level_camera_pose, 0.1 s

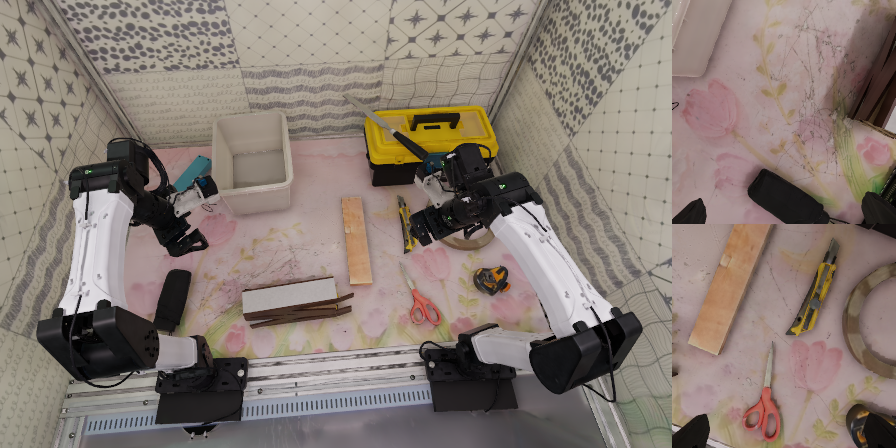R 211 682 418, -18 92 35, 89 0 46, 92. L -305 678 401, 28 93 23, 56 3 -83, 92. Camera 920, 0 85 52, 100 0 0
R553671354482592535589500546092 L424669350528593523556503417092

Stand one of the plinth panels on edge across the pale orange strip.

R553670353483593534589500545092 L424669348529594519554501416092
